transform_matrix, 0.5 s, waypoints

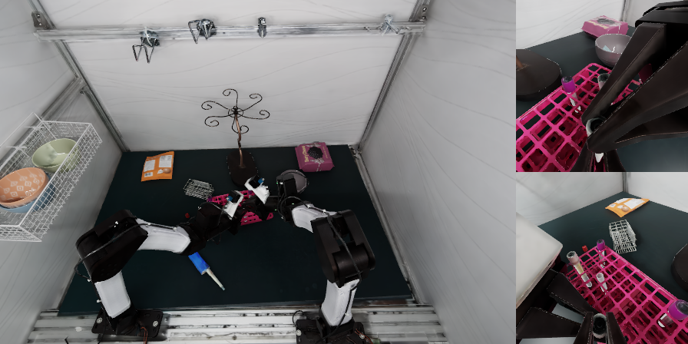R 370 -31 117, 21 90 -38, 93 -31 -21, 14. L 362 -19 83, 70 -59 -39, -64 -77 3, 11. Camera -112 -110 876, 64 5 -77, 6 -100 -1
right matrix: 0.308 0.928 0.212 0.370 0.312 -0.309 0.898 -0.031 0.899 -0.211 -0.385 0.117; gripper: 0.014
left matrix: 0.320 -0.637 0.701 0.362 -0.232 -0.770 -0.594 -0.019 0.919 0.027 -0.394 0.083; gripper: 0.011

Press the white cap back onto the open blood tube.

right matrix: 0.252 0.954 0.159 0.368 0.352 -0.244 0.903 -0.029 0.901 -0.172 -0.398 0.109; gripper: 0.000
left matrix: 0.313 -0.622 0.718 0.364 -0.236 -0.783 -0.575 -0.016 0.920 0.011 -0.392 0.084; gripper: 0.000
